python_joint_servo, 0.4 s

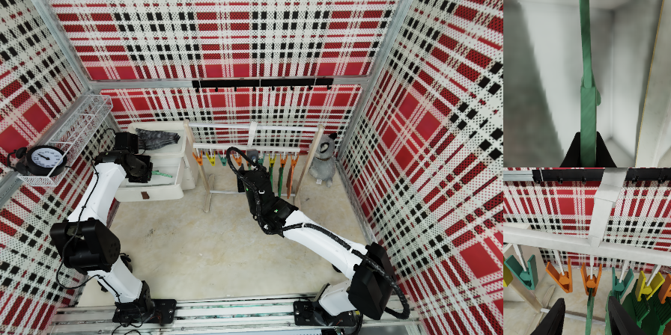R joints 48 82 68 3 37 7, 376 -49 335, 97 17 -16, 17 -99 -1, 41. L joints 7 99 98 -56 -1 -83, 437 357 228, 53 8 -84, 85 -3 53, 8. Camera -122 -62 885, 67 1 -75, 1 -100 0
right.servo_j([0.830, 1.437, 1.186, 0.056, 0.649, 0.114])
right.gripper.move(0.041)
left.servo_j([0.117, 1.728, 1.703, -0.977, -0.014, -1.446])
left.gripper.move(0.008)

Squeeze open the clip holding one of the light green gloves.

right.gripper.move(0.042)
left.servo_j([0.115, 1.749, 1.734, -0.990, -0.015, -1.446])
left.gripper.move(0.032)
